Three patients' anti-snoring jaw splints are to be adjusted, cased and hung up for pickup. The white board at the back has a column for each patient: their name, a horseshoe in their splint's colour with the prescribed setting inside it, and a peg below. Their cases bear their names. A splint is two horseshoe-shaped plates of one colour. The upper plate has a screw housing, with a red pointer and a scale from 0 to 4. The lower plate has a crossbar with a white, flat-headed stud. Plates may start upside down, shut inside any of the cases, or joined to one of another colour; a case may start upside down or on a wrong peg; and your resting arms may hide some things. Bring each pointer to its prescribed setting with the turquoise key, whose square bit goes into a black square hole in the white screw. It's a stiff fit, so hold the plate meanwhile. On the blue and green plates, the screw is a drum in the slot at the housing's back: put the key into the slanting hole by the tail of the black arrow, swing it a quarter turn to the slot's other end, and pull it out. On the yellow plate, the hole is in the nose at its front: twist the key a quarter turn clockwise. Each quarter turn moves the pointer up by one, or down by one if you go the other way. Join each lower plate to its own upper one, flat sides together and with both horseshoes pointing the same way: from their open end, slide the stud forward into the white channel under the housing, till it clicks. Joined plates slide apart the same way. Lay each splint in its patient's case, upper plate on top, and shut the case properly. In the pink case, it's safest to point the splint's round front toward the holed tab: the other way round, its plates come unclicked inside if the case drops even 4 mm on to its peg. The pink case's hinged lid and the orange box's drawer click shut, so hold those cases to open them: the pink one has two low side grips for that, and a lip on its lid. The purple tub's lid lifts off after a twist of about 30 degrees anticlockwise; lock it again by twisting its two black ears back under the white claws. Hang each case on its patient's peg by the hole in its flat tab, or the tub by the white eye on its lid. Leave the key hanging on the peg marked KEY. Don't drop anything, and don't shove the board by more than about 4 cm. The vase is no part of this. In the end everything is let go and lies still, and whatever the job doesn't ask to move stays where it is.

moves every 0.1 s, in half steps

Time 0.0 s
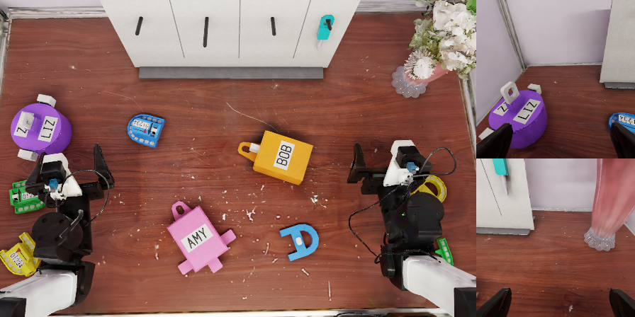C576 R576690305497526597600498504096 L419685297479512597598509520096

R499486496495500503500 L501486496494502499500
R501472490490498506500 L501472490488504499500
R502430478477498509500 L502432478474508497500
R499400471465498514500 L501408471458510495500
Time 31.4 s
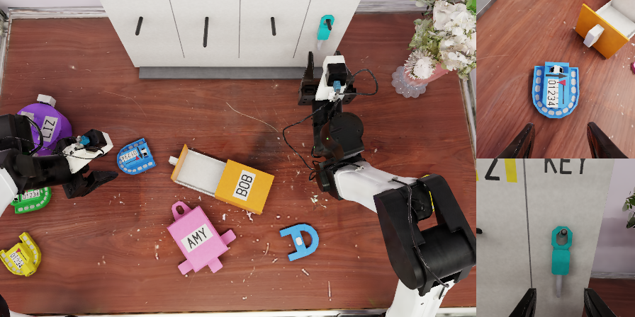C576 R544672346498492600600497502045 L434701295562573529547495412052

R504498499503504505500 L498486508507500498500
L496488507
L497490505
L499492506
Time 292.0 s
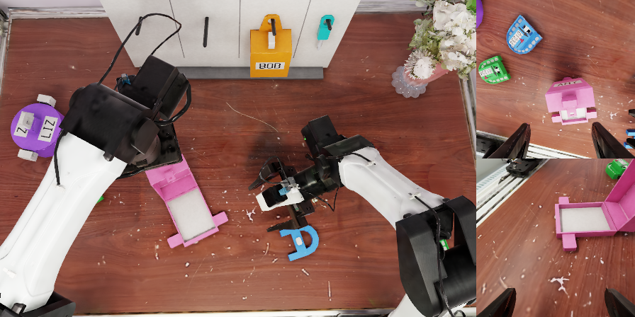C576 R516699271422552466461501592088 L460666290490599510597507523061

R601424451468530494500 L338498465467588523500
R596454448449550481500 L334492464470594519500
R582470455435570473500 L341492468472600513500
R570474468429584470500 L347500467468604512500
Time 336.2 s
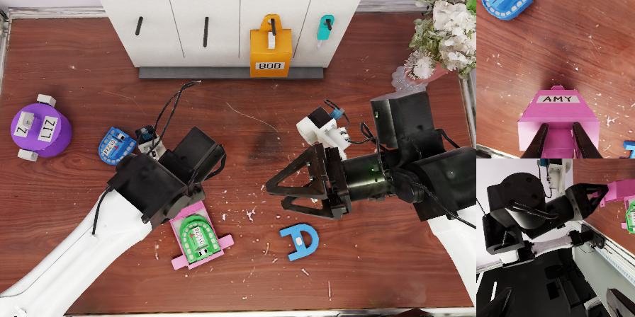C576 R516637270406530482533594488090 L472682276491597520591500541024

L522516454528492513500
L520524455528492513500
L517530459528490513500
L518538461528490511500
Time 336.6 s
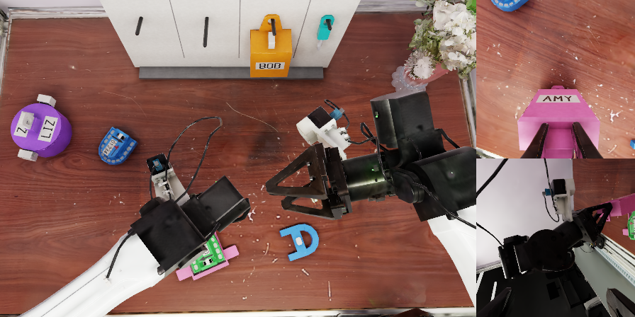C576 R516637270406530482533594488090 L476683268486594531591500541024

L521554458524492512500
L522570456518492511500
L519582457512492509500
L518588461504492507500
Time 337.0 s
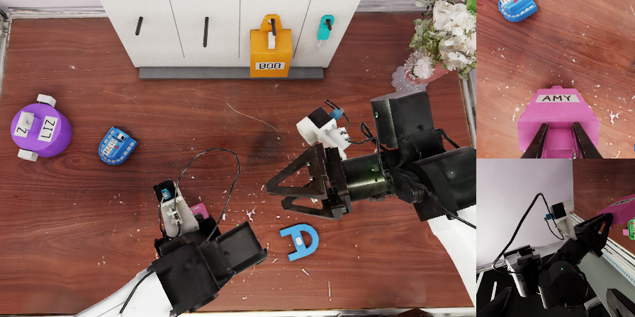C576 R516637270406530482533594488090 L478682262480585549591498541024

L515598465497492505500
L514604469493492504500
L516610469489492503500
L518610470485492500500
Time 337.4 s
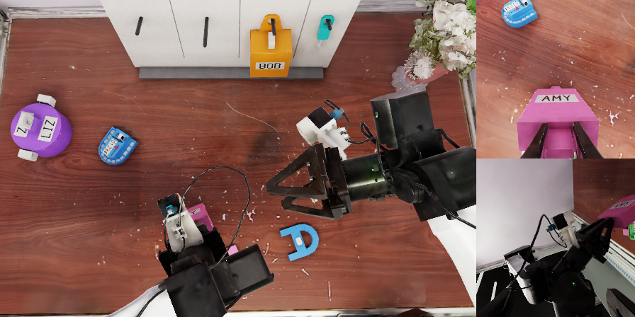C576 R516637270406530482533594488090 L479683260478580556591496540024

L518610471484492498500
L518612471482492497500
L518616471482490499500
L518620471480490499500
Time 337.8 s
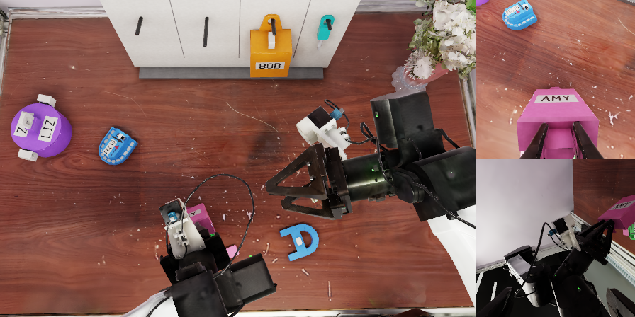C576 R516637270406530482533594488090 L480683259477577560592496540024

L518624471480490499500
L518624471476492496500
L517624473474492496500
L517624473472492495500
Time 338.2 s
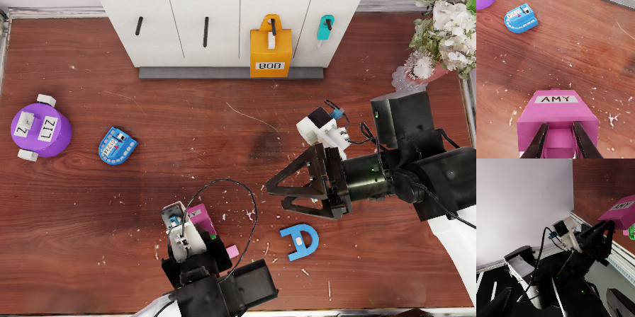C576 R516637270406530482533594488090 L480683259477575562592495540024

L517624473472492495500
L517624473470492495500
L517624473470492495500
L517624473470492495500
L517624473470492495500
L517624473470492495500
L517624473470492495500
L517624473470492495500
L517624473470492495500
L517624473470492495500
L517622473470492495500
L517622473470492495500
L518610471467492494500
L518600471463492493500
L516580469457492489500
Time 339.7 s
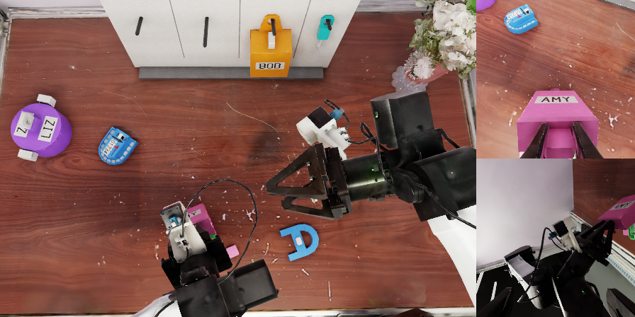C576 R516637270406530482533594488090 L480683259476575562591495540024

L512564468450492487500
L517562459450494487500
L520562447455496491500
L526576437466496495500
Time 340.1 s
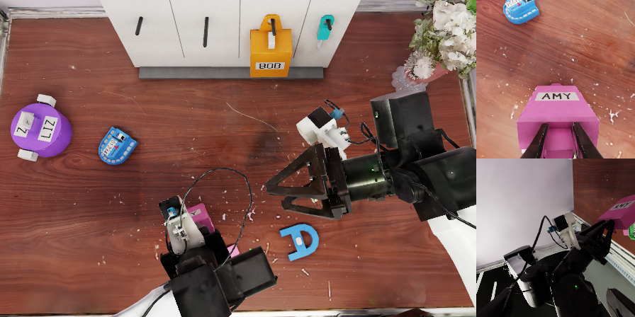C576 R516637270406530482533594488090 L480683259477581555591497542024

L525586436476496498500
L523588442481494501500
L516590453485492502500
L511590464487492503500
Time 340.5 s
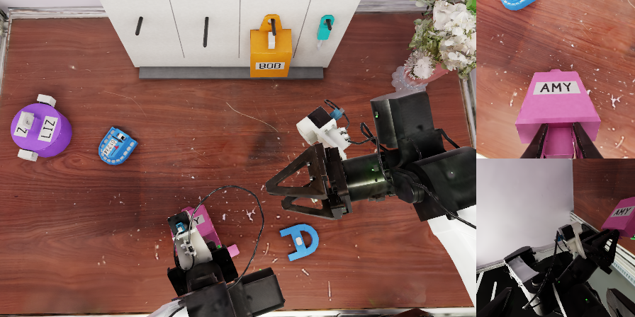C576 R516637270406530482533594488090 L483685253478581554592498540024

L510590468487492503500
L510594469487492503500
L509596471485490502500
L506596475483490502500
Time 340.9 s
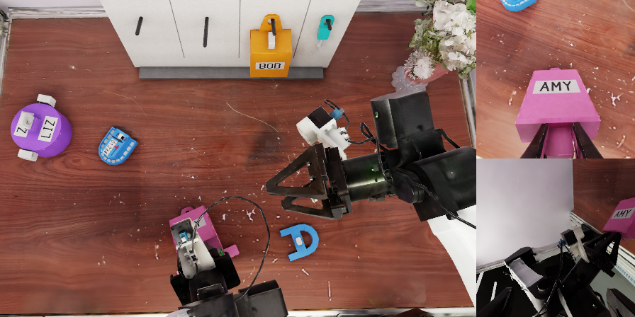C576 R516637270406530482533594488090 L484686251478579557592497540024

L506598475483490502500
L506602475483490502500
L506602477483490502500
L505600479482490499500
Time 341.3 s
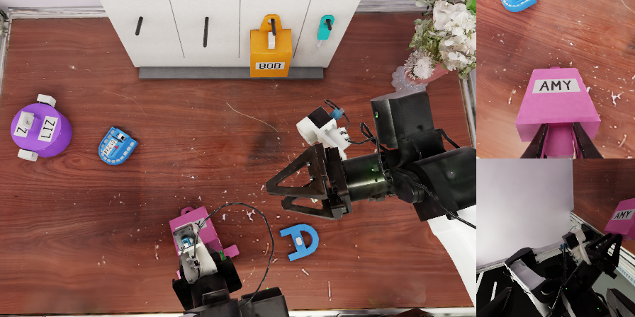C576 R516637270406530482533594488090 L484687250477577559592497539024

L507596481480490499500
L506594483480490497500
L506594483480490499500
L506594485480490499500
L506594485480490499500
L504594484480490499500
L504594484480490499500
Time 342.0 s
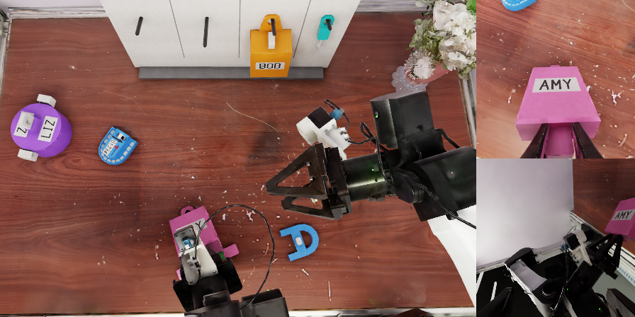C576 R516637270406530482533594488090 L484688249477577559592497539024

L504594484480490499500
L504592484480490499500
L502592484480490499500
L499580487481490501500
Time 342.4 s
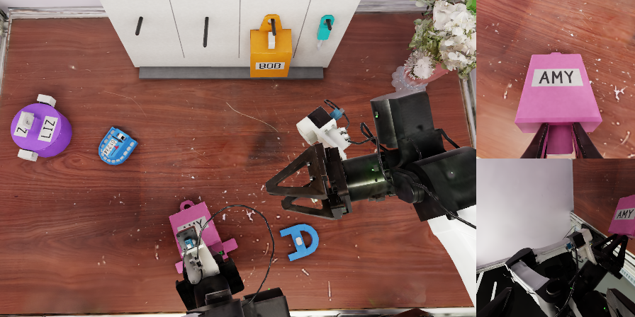C576 R516637270406530482533594488090 L486691248478580556592497540024

L496572493485488500500
L498570493487490501500
L494550499493494504500
L494532500497496503500
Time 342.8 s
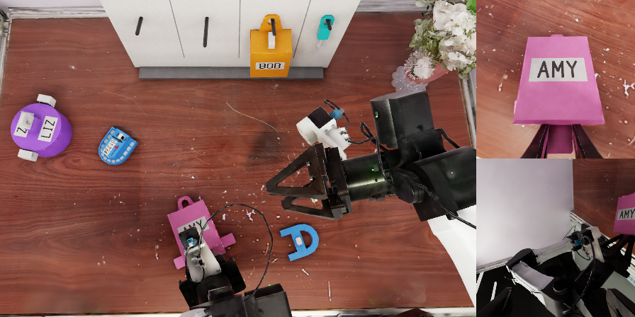C576 R516637270406530482533594488090 L486696247478583551591498542024

L491528502497496503500
L491526502497496505500
L491520502497496505500
L494496499493498502500
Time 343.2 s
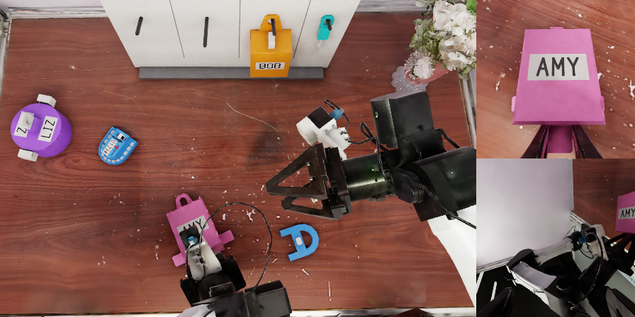C576 R516637270406530482533594488090 L486699247477583550590499544024

L496474493490500499500
L500466485490500498500
L503460478490500498500
L505472472496502501500
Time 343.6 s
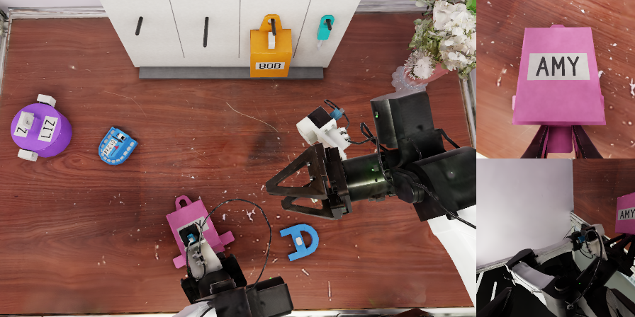C576 R516637270406530482533594488090 L487698247477586546589500546024

L502484476501502502500
L502492478505504503500
L501496482507504506500
L497502487508502508500
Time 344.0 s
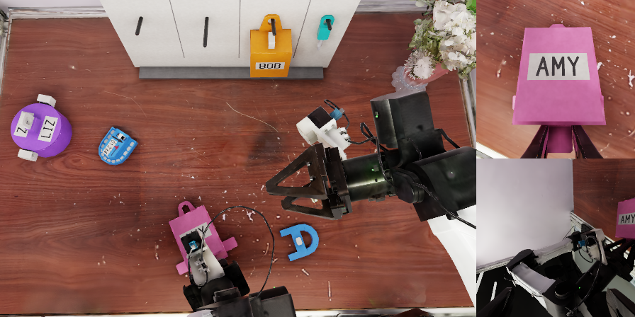C576 R516637270406530482533594488090 L488698244478586546589499546024

L496500491508502508500
L496504491506502508500
L497506489507502506500
L497506487507502506500
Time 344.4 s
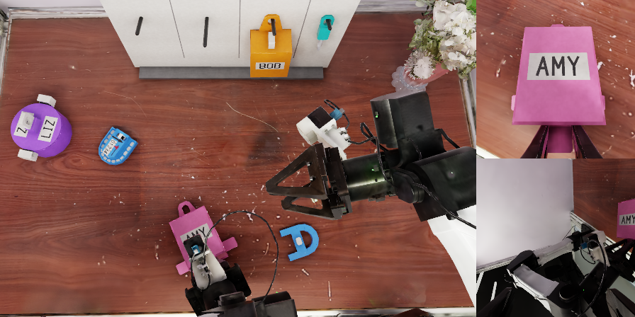C576 R516637270406530482533594488090 L488699243476584549589499546024

L497504489505502505500
L496502491
L494500492
L494498492
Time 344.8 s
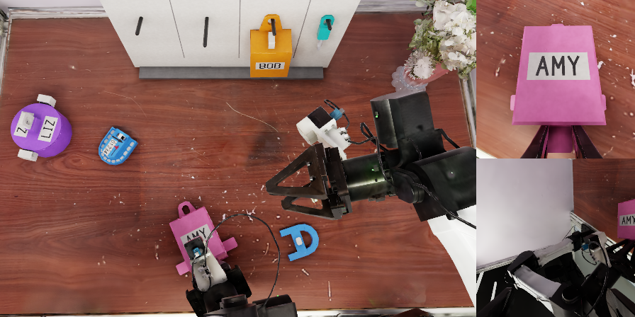C576 R516637270406530482533594488090 L488700243476583550589499546024

L494498492
L494498492
L494498492
L495498495
L495496497
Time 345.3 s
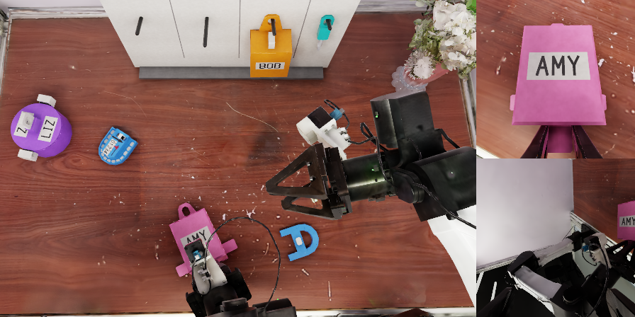C576 R516637270406530482533594488090 L488700242476583550589499545024

L496496499
L496496501
L496496501
L498496501
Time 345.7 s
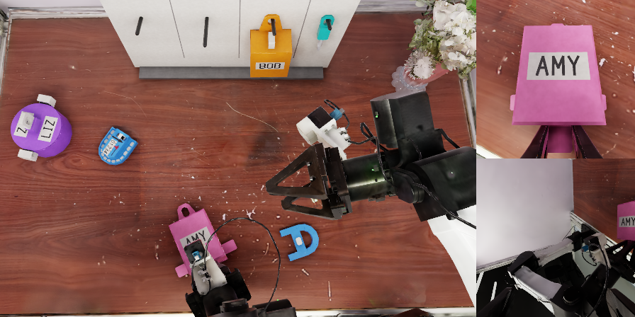C576 R516637270406530482533594488090 L488700242475583550589499545024

L498496501
hold
hold
hold
